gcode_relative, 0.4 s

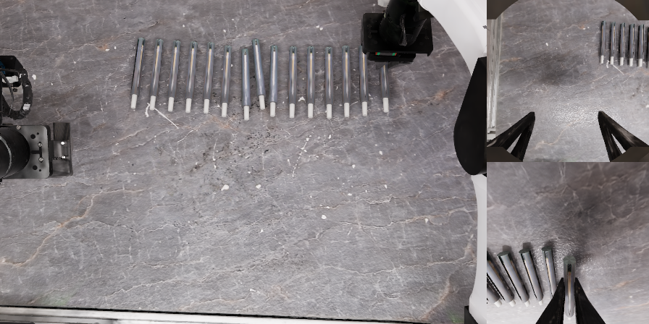R 462 -228 33, -1 -1 -100, -5 -100 1, 13. L 285 296 130, 46 0 -89, 0 -100 0, 94. Camera 6 13 838, 33 -1 -94, -2 -100 0

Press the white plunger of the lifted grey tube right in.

T1 G91 G1 X-1.4 Y-0.8 Z-14.1 A0.0 B0.0 C0.0 S0.0
T2 G91 G1 X0.0 Y0.0 Z0.0 A0.0 B0.0 C0.0 S93.6
